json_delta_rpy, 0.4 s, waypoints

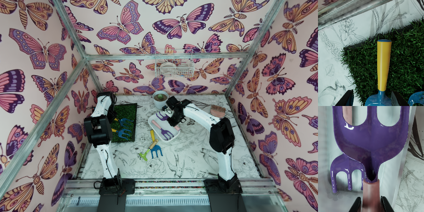R 368 -33 111, 14 17 -98, 68 -73 -3, 21. L 366 415 117, -20 28 -94, 92 -28 -28, 43. Camera -121 56 905, 63 1 -77, -1 -100 -1

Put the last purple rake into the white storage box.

{"right": {"position": {"x": -0.6, "y": 13.0, "z": -12.5}, "rotation": {"roll": 0.5, "pitch": -2.5, "yaw": -1.9}, "grip": 0.00}, "left": {"position": {"x": -0.1, "y": 0.1, "z": 0.1}}}
